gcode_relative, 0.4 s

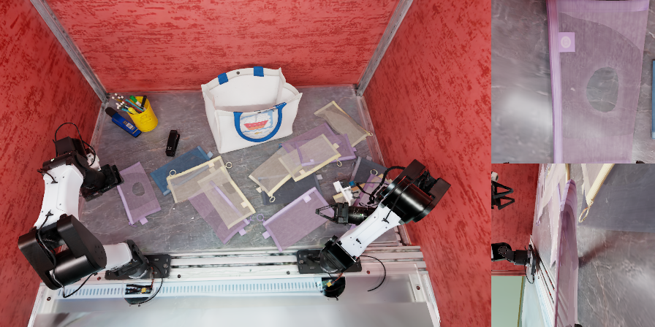R 149 -289 73, 22 93 -30, 17 -34 -92, 2. L 241 400 123, 21 0 -98, 46 -88 10, 75. Camera -115 -40 934, 47 -1 -88, -3 -100 -1

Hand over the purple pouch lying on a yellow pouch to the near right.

T1 G91 G1 X-0.8 Y1.0 Z-4.8 A0.5 B0.5 C0.2 S0.0
T2 G91 G1 X0.2 Y0.0 Z0.7 A0.0 B0.0 C0.0 S76.2
